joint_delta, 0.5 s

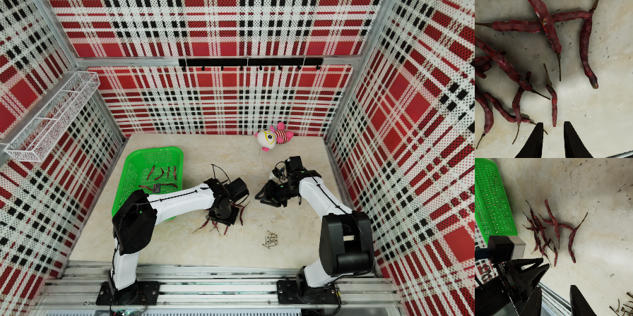R joints 6 87 59 -47 -43 21, 294 -159 130, 13 69 -71, -13 -70 -70, 26. L joints -54 116 89 -56 0 -34, 241 -26 54, 7 -8 -99, -35 -93 5, 19. Camera -127 -70 878, 64 0 -77, 0 -100 0

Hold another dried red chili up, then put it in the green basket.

R500500500500500500501 L494539505504499494501
